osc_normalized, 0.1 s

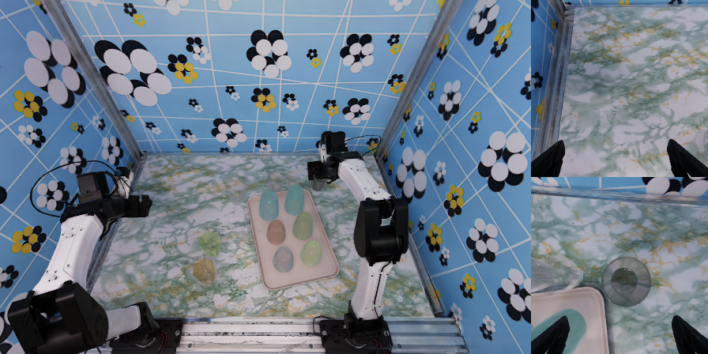R 510 -261 146, 54 4 -84, 8 -100 1, 91. L 341 382 193, 64 1 -77, 0 -100 -1, 91. Camera -112 -50 876, 63 1 -77, 0 -100 -1

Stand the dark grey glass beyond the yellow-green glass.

[0.005, -0.001, -0.016, -0.001, -0.010, -0.003, -1.00, 0.000, 0.000, 0.000, 0.000, 0.000, 0.000, -1.00]
